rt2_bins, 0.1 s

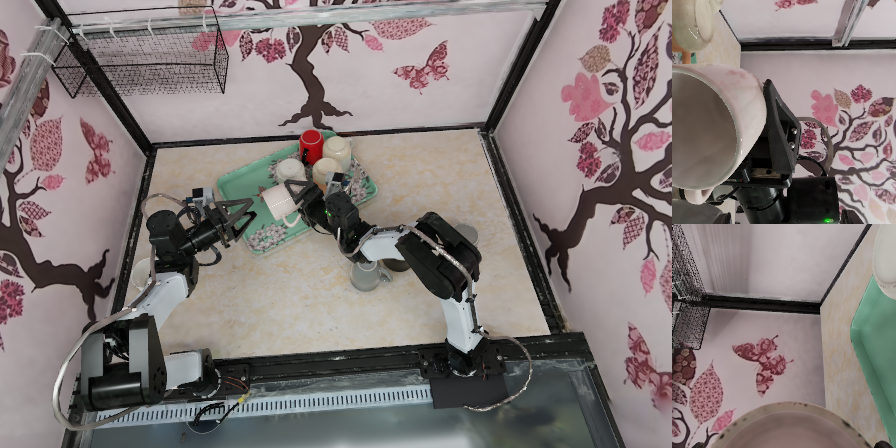R 416 74 170, 72 69 -9, 0 -13 -99, 72. L 335 172 230, 55 -83 -7, 2 -7 100, 45. Camera -130 -11 956, 49 -2 -87, -7 -100 -2

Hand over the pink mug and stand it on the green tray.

0 127 126 129 132 130 127 169 128 127 128 124 129 129 129
